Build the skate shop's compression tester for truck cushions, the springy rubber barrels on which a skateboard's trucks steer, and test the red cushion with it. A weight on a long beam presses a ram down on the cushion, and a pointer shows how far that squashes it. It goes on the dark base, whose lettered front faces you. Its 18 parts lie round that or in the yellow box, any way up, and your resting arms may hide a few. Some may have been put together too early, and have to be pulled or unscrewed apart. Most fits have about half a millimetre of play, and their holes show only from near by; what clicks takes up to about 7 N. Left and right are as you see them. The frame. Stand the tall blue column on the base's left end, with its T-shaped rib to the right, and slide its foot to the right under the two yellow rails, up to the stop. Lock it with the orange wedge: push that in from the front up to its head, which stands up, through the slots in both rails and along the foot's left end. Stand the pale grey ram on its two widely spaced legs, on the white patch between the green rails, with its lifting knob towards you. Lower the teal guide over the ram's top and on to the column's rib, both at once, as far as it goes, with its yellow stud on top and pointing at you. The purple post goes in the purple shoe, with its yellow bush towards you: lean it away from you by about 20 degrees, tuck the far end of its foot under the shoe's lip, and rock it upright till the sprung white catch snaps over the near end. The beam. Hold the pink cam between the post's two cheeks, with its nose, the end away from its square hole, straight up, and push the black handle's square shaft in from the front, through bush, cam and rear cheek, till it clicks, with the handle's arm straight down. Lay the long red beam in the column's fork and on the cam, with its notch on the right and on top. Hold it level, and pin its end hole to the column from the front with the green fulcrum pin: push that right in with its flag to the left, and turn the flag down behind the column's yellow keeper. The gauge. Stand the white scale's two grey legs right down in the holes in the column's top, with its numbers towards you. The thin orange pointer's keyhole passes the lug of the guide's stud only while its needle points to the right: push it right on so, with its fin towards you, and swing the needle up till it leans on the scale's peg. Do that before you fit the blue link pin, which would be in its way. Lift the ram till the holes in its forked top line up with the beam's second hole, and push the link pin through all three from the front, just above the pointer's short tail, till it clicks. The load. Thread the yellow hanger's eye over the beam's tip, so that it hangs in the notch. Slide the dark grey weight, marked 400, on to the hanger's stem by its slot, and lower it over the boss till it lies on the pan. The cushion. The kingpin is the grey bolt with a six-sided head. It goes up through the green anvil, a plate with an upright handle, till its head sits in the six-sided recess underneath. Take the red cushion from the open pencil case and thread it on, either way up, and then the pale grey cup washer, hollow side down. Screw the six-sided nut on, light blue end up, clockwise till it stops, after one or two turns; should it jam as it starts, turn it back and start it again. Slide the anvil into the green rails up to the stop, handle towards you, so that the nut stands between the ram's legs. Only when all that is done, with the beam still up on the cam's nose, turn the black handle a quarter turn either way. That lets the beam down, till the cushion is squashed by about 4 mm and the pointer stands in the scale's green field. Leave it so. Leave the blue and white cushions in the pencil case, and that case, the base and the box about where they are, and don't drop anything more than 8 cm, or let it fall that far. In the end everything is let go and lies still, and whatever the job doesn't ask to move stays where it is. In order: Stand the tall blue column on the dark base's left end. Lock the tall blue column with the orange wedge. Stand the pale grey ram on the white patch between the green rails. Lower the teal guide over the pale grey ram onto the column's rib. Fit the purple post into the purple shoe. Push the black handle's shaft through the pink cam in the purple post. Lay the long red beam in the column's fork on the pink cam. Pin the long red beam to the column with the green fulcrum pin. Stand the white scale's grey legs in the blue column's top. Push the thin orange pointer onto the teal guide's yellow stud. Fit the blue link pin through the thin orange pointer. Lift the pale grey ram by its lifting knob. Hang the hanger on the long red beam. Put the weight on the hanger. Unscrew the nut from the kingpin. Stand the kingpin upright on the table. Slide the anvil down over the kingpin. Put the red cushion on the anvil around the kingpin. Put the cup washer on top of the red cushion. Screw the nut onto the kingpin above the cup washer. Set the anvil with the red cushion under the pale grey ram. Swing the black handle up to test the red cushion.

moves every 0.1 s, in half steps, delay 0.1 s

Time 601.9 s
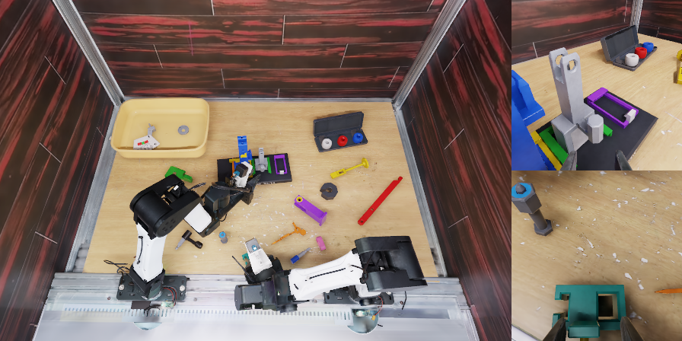C562 R495737301473569567592497540040 L498729369565517574575500434028

R492506497
R492504497
R494500497
R496498498
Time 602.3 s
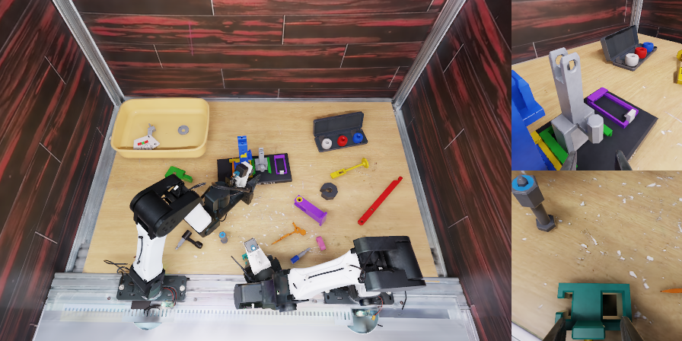C562 R494738301472570565591498541040 L498729369565517574575500434028

hold
R497496500
R497496500
R497496500
R497496500
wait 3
